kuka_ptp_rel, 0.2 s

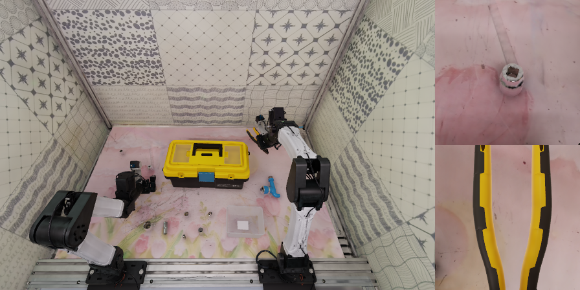R joints 2 116 100 -47 -7 -19, 498 -269 134, 46 14 -88, 36 -93 4, 29. L joints -5 90 21 37 -4 -3, 367 282 44, 85 -1 -53, 1 -100 3, 92. Camera -140 -52 873, 65 -1 -76, 0 -100 0

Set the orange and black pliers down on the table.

R: PTP_REL {A1 -0.60, A2 0.54, A3 -5.09, A4 4.64, A5 0.74, A6 2.32}
R: GRIP(0.0)
